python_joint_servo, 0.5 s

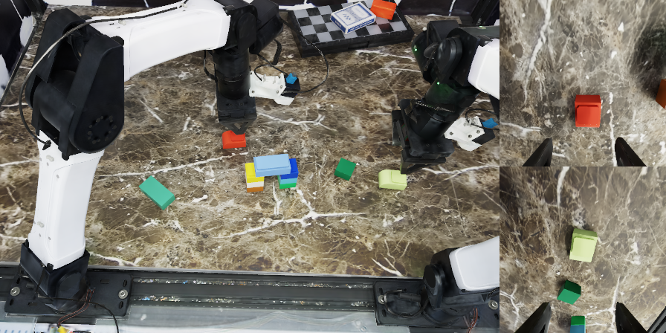R joints 8 81 60 -67 -5 94, 233 -259 105, 1 8 -100, -100 -5 -1, 56. L joints -39 122 103 -68 0 44, 329 37 77, 3 -3 -100, -99 -12 -2, 55. Camera -152 -1 689, 52 2 -86, 3 -100 0
right.servo_j([0.142, 1.422, 1.041, -1.170, -0.082, 1.648])
right.gripper.move(0.056)
left.servo_j([-0.687, 2.138, 1.805, -1.187, -0.002, 0.766])
left.gripper.move(0.055)

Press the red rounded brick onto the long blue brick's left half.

right.servo_j([0.122, 1.473, 0.942, -1.043, -0.005, 1.774])
left.servo_j([-0.690, 2.168, 1.811, -1.215, -0.017, 0.753])
left.gripper.move(0.056)
